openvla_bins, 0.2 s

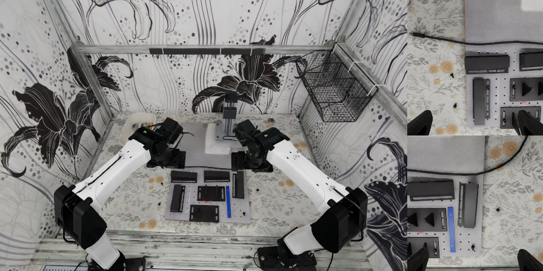R 172 122 776, 3 42 91, 100 3 -5, 91. L -133 109 791, 5 38 92, 100 3 -6, 91. Camera 869, -2 -65 -76

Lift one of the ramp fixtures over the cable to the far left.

128 128 128 128 128 128 254 131 128 127 125 129 129 255
